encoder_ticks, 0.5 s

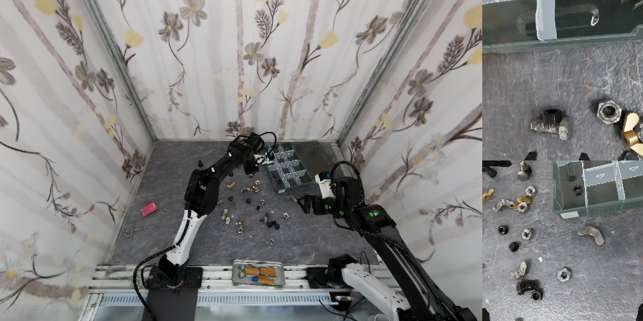R joints 15 48 49 -50 -8 12, 230 -213 204, 58 32 -75, 20 -95 -25, 96. L joints -32 137 126 -56 6 45, 466 -9 93, 28 -28 -92, -95 -22 -23, 28. Camera -130 69 884, 63 -1 -77, 0 -100 2
2220,2592,2610,1477,1952,2182,96,1684,3607,3483,1412,2121,2556,28

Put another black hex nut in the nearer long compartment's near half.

2220,2592,2610,1477,1952,2182,96,1896,3629,3522,1261,2200,2892,29
